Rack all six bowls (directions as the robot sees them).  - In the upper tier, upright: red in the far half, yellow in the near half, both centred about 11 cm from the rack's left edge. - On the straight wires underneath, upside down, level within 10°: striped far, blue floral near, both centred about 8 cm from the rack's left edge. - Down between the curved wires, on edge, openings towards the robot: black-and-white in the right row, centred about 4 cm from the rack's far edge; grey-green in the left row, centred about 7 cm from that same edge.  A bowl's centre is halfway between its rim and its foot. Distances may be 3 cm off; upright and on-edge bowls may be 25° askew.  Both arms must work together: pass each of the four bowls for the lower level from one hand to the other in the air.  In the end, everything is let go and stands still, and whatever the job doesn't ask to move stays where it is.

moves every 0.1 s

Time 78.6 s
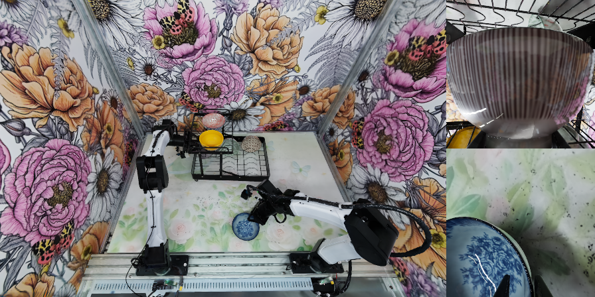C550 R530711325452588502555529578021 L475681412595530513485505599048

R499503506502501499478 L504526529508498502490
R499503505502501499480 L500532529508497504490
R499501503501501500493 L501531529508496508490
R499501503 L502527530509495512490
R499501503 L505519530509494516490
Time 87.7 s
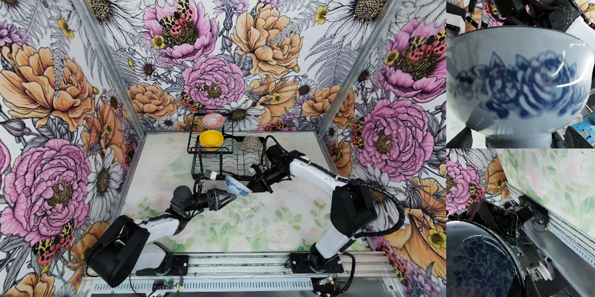C550 R521672337415541466550582472005 L510667330599495515504416445069

L500500500499500500460
L500500500500500500460
L500499501500499500471
L500499501500499500471
L500499501500499500471
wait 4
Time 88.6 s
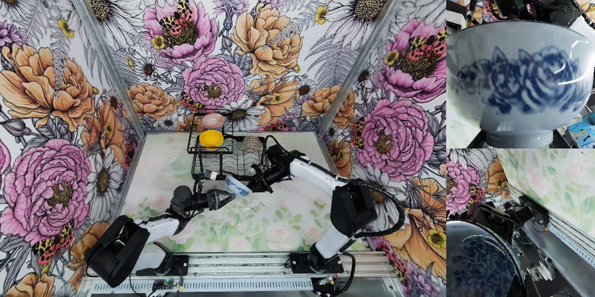C550 R521672337415540466550582472005 L510667330599496514504416446049

hold
hold
hold
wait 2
R500500500500500500509
hold
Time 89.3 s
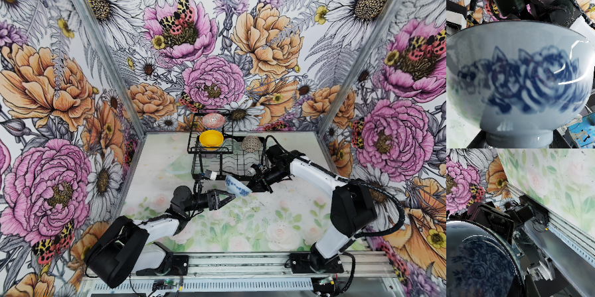C550 R521672337415540466550582472005 L510667330599496515505416446049

hold
hold
hold
R500500500500500500515
R500500500500500500515
R500500500500500500509
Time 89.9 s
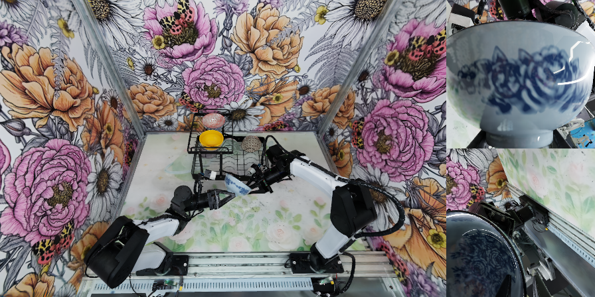C550 R521672337415540466550582472019 L510667332598497518507415448049

L500497496502503499490
L500497495502504499490
L500497495502503499490
R503499501500500500506 L500497496502503499490
R505498502500500500506 L499498497501502499490
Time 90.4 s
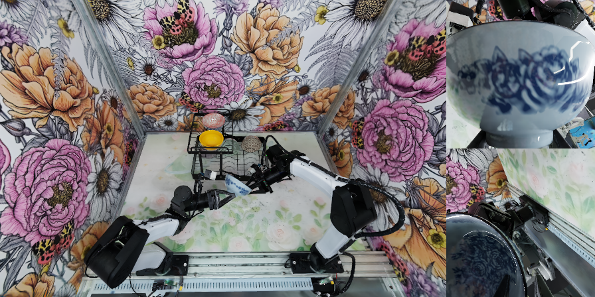C550 R521672337415540466550582472023 L510667331599497516506415447049

R519492508 L491504502494500501490
R534486514502500500500 L484511506487497502490
R540488515507501498500 L473518512478493504490
R538494507511499495500 L466524513471491505490
R532503498517498491500 L459530514463489504490
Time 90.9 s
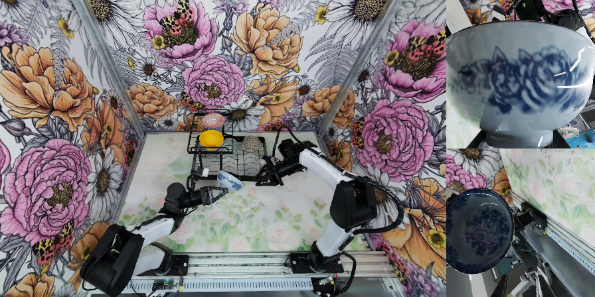C550 R533668344414543473549584477025 L502667336597499524510409459049

R529505498524497488500 L455536514458487503490
R530504501532498485500 L453538515454485501490
R533508504536500483500 L452537514452484498490
R534513507538501481505 L453532514453484494490
R534516511540501480505 L453525516454484491490
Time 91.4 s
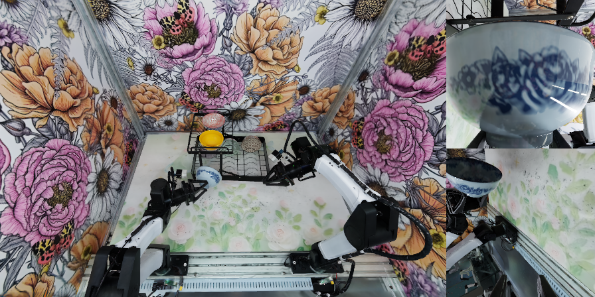C550 R542666343421561493561579509028 L481675346588513546511401507049

R534517515541502478505 L454516519456484488490
R534516519542503478500 L454512521458484486490
R535514521542505478500 L455513521457485483490
R536512524543507478500 L456514521456486481490
R536510526542508478500 L459512523456488479490
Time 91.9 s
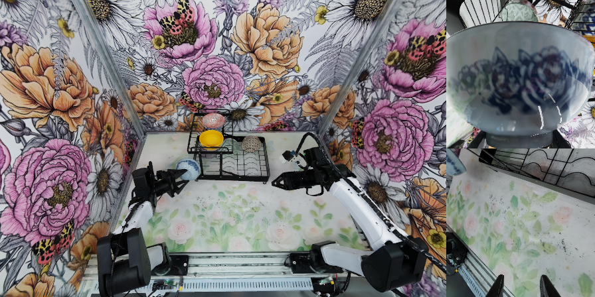C550 R553670345436572528576552540031 L459676361576524561489413547049

R536508528542509479500 L462509524457489477490
R536505529539511480500 L467508525457491475490
R535503529537512481500 L471509525456492474490
R533498529534512483500 L478510526455495474490
R531496528532512485500 L484510526455496474490
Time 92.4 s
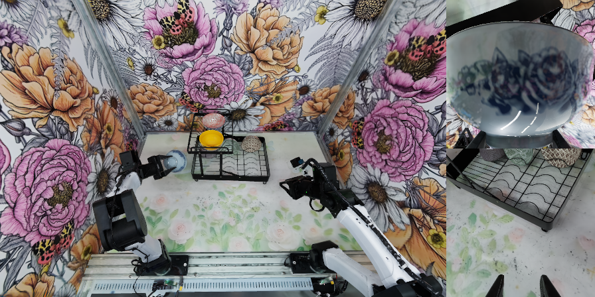C550 R563674348453565560586518547031 L442676380572534561465442574049

R526494525526510488500 L494511523456498475490
R521493521521509491500 L500512518456499476490
R515491519515507494500 L508513512459501479490
R511493515511506495500 L513513507461501481490
R509494513508505497500 L518512497466502483490
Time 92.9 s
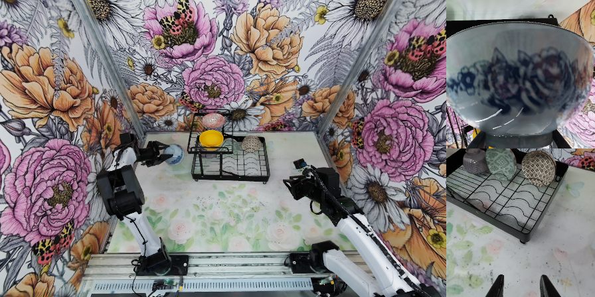C550 R567673352461557572589504545031 L437677397577540550457475587049

R508496511506505497500 L518511491470502486490
R508497509506505498500 L514510485476501488490
R508497509505505498500 L512508482480500490490
R506498508505504498500 L511508481483500491490
R504496506504503499500 L511507482484500491490
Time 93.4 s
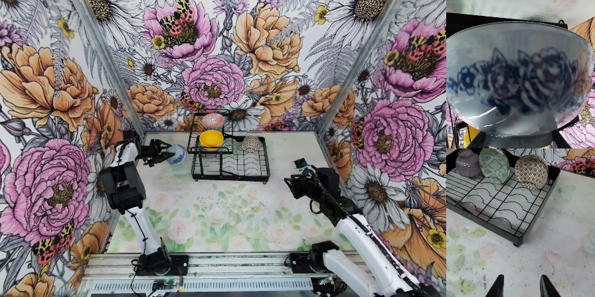C550 R569673354464555575591501542031 L438678398579542545457485589049

R502497504503501499500 L511506483485500492490
R501498501 L510506483485500492490
L510506485487500493490
L509505487489501493490
L507504489491501494490
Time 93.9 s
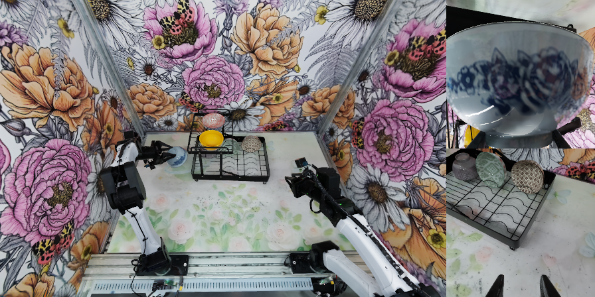C550 R570672354466554577591499541031 L439679396580543542456494590049

L505504491493501495490
L503501494496500496490
L502498497
L502497499
L501498499
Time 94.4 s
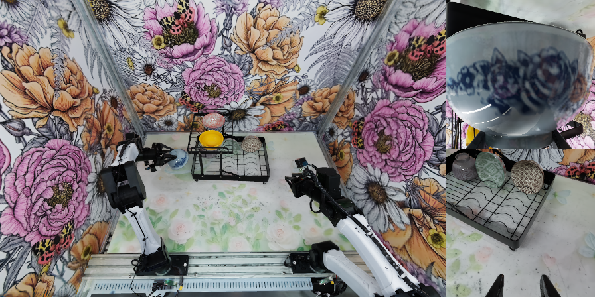C550 R570672354466554577591499541031 L440680394582542540456500590049

hold
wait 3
L499498501
L499498501
L505498502502502500490
L510497503502504499490
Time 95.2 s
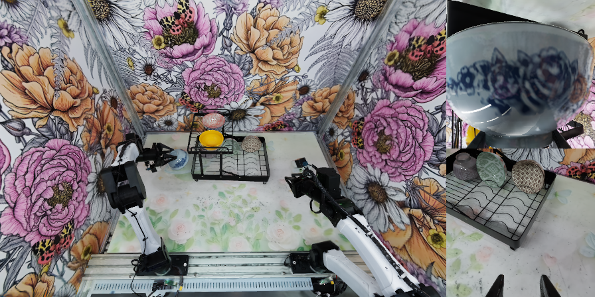C550 R570672354465554577591499542031 L441680394582541539456501590049

L525496507502508496490
L537496511502513493490
L530497510502511494490
L532498510502512493490
L533498508501512492490
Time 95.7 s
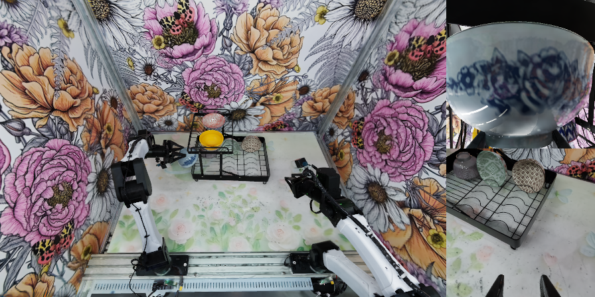C550 R569672354465554577591499542031 L453679397589535528469502595049

L527496509502510493490
L534497509502512492490
L538497507501513491490
L531497508501511492490
L531502503501511495490
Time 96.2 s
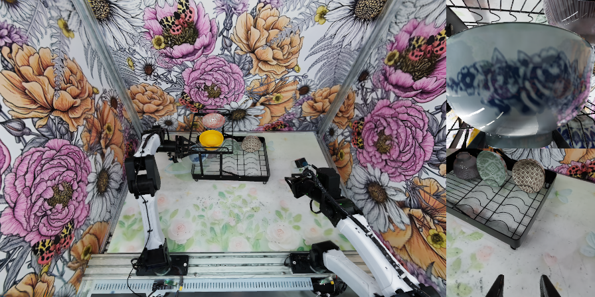C550 R569672354465554577591499542031 L466679402595527515484500599049

L530506499500511499490
L526514495501509506490
L523523490502508513490
L516531486501505519490
L509534487503503523490
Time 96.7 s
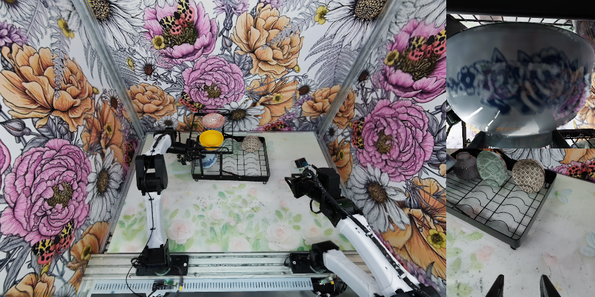C550 R569672354465554577591499542031 L477687398594533504495502600049

L504525491506500523490
L501517496507497522490
L499513500507496519490
L498514503506495516490
L496512505505496513490
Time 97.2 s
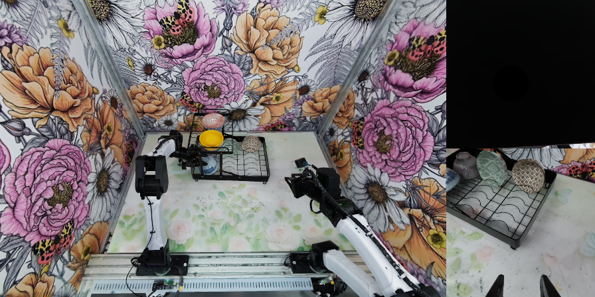C550 R569672354465554577591499542031 L479695394587549506494499600049

L495510506504497510490
L495505507504498508490
L496502505504498506490
L497502503503499506490
L497501502502499506490
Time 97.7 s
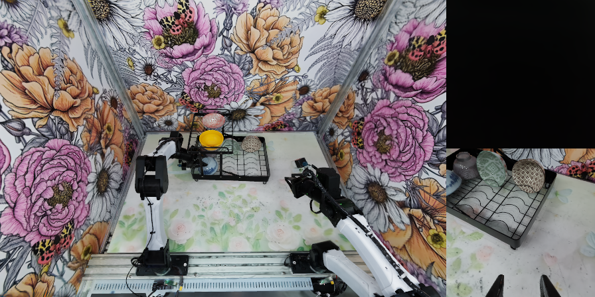C550 R569672354465554577591499542031 L479697395585551508492498600049

L496500502502499506490
L497500502502499506490
L497499502503500506490
L497499502502500505490
L497499501502500504490
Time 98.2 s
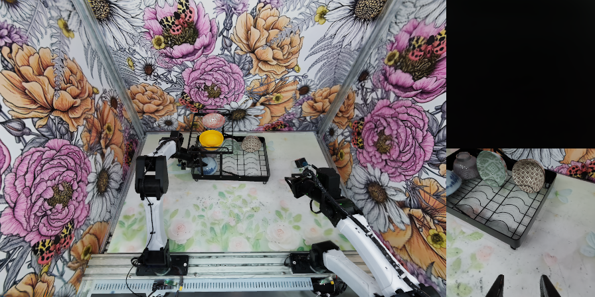C550 R569672354465554577591499542031 L479698395583554509492497600049

L498498501502500502514
L499498501501500501511
L500497500501500500509
hold
L500503500
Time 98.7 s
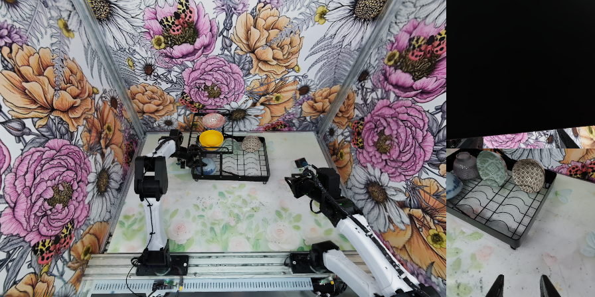C550 R569672354465554577591499542031 L478696395582556510491495599059

L500504500
L500504500499500500506
L500504500499500500506
L500504500
L500504500
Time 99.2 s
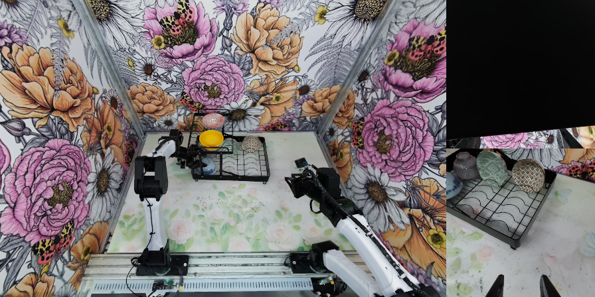C550 R569672354465554577591499542031 L478696395582556510491495599064

L500504500
L500504500
L495498499
L491492499
L479483498499498499500
L470476498499495498500
L458476498499491496500
L455474496499488494500
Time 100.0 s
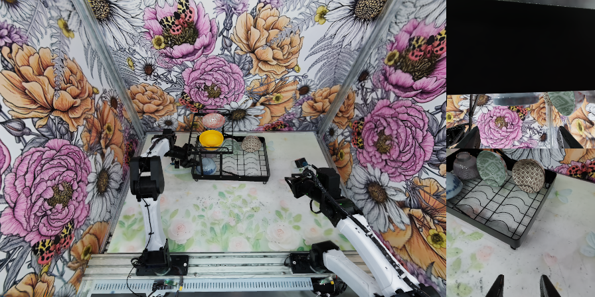C550 R569672354465554577591499542031 L469693396582556514485497599064

L457470495501487493500
L463472493500488492500
L470476494500490493500
L476481495499491493500
L481485495499492493500
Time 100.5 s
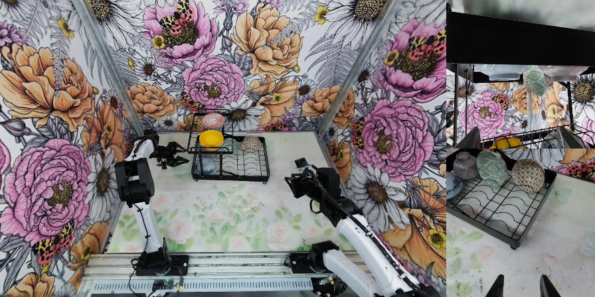C550 R569672354465554577591499542031 L454687395582551526471497596064

L484485495499493494500
L487485497500494495500
L489485497501495495500
L490486497500496495500
L491487497500496496500
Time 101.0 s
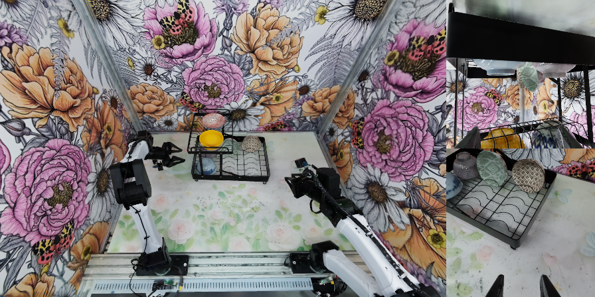C550 R569672354465554577591499542031 L450685395581549531466498594064

L490487497500496496500
L490486497500496496500
L493487496500497496500
L496487496500497496500
L499488496500498496500
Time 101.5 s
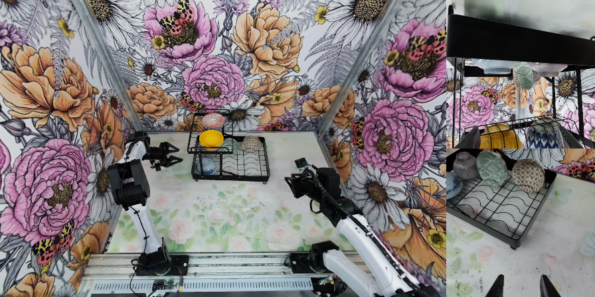C550 R569672354465554577591499542031 L447685395581549533463499593064

L500488496500498497500
L499489497500499497500
L499490497501499497500
L499492497
L499494497
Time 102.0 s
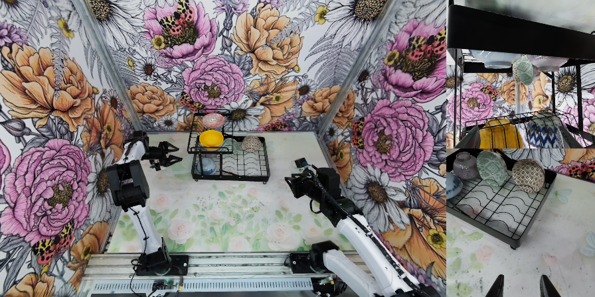C550 R569672354465554577591499542031 L447682394582547534462499593064

L500497499
hold
hold
hold
hold
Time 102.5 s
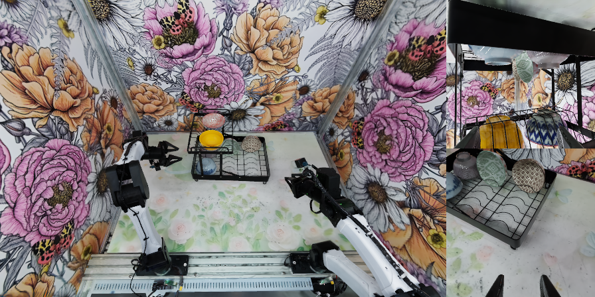C550 R569672354465554577591499542031 L447681394582546534462499592064

hold
hold
hold
hold
hold
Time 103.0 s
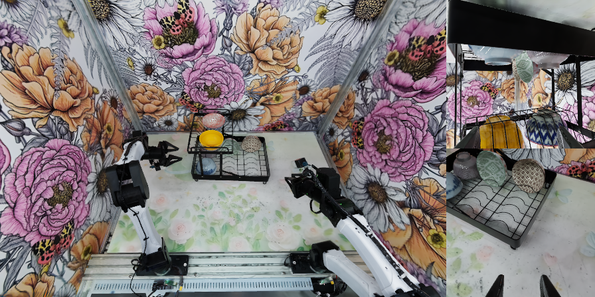C550 R569672354465554577591499542031 L447681394582546534462499592064

hold
hold
hold
hold
hold
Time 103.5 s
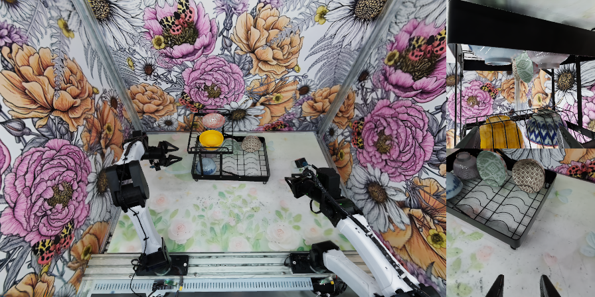C550 R569672354465554577591499542031 L447681394582546534462499592064

done
